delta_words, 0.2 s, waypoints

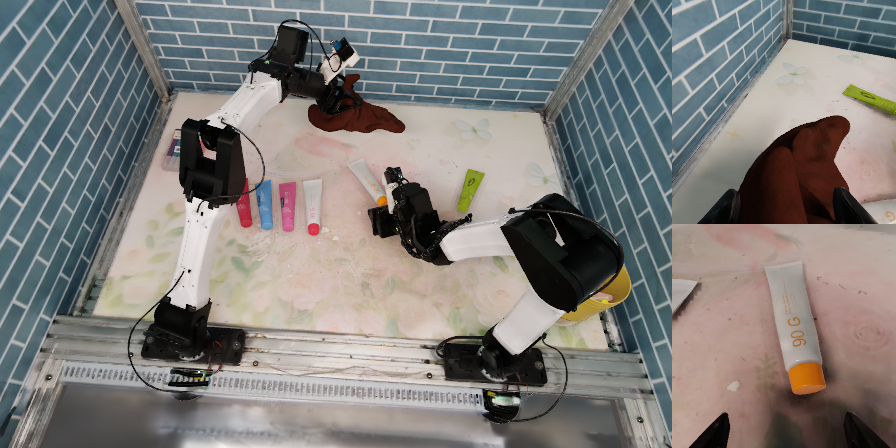R 131 785 509, -28 62 73, 95 4 32, 69. L 51 639 737, 87 44 24, 28 -3 -96, 56. Camera 830, 2 86 51, 100 -2 0

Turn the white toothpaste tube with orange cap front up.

R right 4 near 3 cw 1 tipright 2 open 1 L down 1 tipaway 0 close 24
